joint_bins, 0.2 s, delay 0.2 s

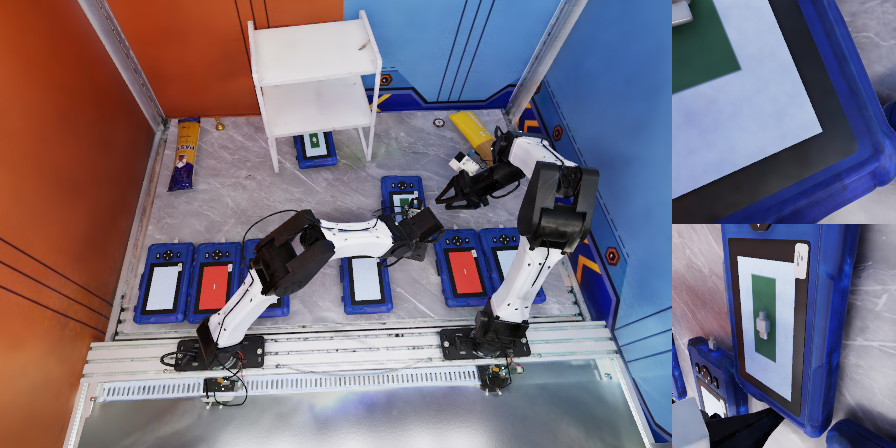R joints -11 113 81 -70 -43 -16, 339 -257 97, -1 69 -72, -1 -72 -69, 40. L joints -65 131 93 -23 -10 -40, 261 -169 15, 38 -34 -86, -40 -90 17, 0. Camera -179 48 912, 50 -2 -87, -4 -100 0

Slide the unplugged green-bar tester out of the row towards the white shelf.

128 128 128 128 128 128 107 128 128 128 128 128 128 0
